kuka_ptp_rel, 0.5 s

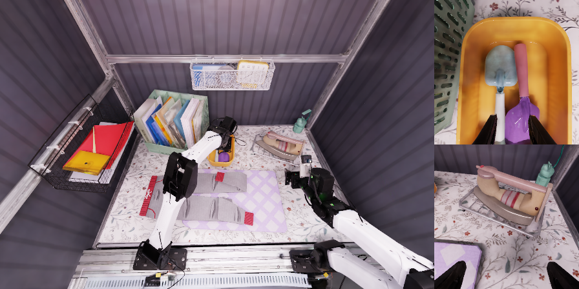R joints 10 59 23 7 11 -1, 330 -278 148, 88 -4 -47, 2 -99 11, 87. L joints -29 135 122 -51 -15 -21, 513 67 97, 47 1 -88, -6 -100 -4, 34. Camera -44 80 798, 63 1 -78, 1 -100 0

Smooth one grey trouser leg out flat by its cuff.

R: PTP_REL {A1 17.22, A2 2.01, A3 10.47, A4 -25.61, A5 -1.54, A6 -6.75}
L: PTP_REL {A1 2.54, A2 -17.16, A3 -24.22, A4 -3.81, A5 -1.19, A6 0.60}
L: GRIP(15.3)
